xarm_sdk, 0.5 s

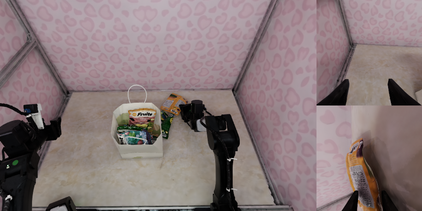R 574 -201 26, 81 36 -46, -43 -18 -89, 35. L 299 373 302, 93 8 -35, 9 -100 0, 64. Camera -116 -66 880, 64 1 -77, -1 -100 -1
right.set_servo_cartesian([574.1, -200.6, 26.4, -117.6, 0.8, -66.1])
right.set_gripper_position(324)
left.set_servo_cartesian([298.6, 372.5, 301.8, -179.6, -69.3, 4.6])
left.set_gripper_position(587)

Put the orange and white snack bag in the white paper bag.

right.set_servo_cartesian([574.2, -200.7, 26.5, -117.6, 0.8, -66.1])
right.set_gripper_position(251)
left.set_servo_cartesian([298.8, 372.3, 302.1, -179.6, -69.3, 4.6])
left.set_gripper_position(584)
